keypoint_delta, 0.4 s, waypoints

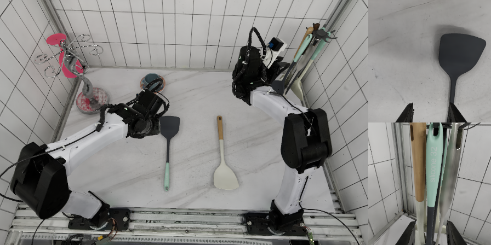R 364 545 605, 91 0 40, 40 -4 -91, 30. L -114 717 430, 4 89 45, 99 -11 13, 35. Camera 850, 2 84 54, 100 -2 0

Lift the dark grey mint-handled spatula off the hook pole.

R503500500505499492499501500 L500500500504499501496500500
